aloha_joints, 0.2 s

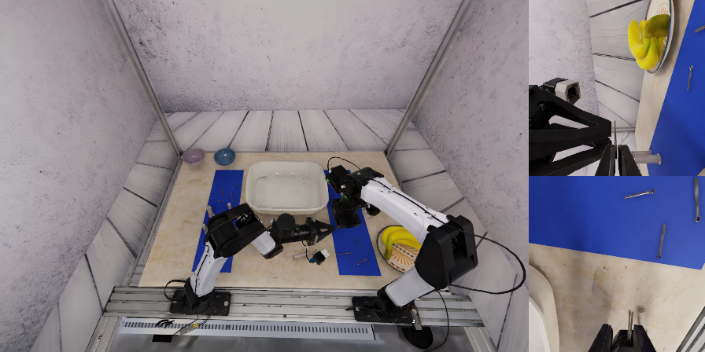R joints 28 90 76 -76 -1 109, 242 -176 141, -1 1 -100, -99 -17 0, 15. L joints -54 121 46 74 25 89, 232 -147 123, 17 -98 -2, -1 1 -100, 2. Camera -157 50 862, 65 6 -76, 4 -100 -4
[-0.948, 2.116, 0.804, 1.294, 0.436, 1.557, 0.02, 0.489, 1.578, 1.324, -1.324, -0.012, 1.895, 0.17]

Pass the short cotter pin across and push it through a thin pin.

[-0.938, 2.107, 0.796, 1.300, 0.445, 1.558, 0.00, 0.471, 1.564, 1.380, -1.405, -0.016, 1.873, 0.18]
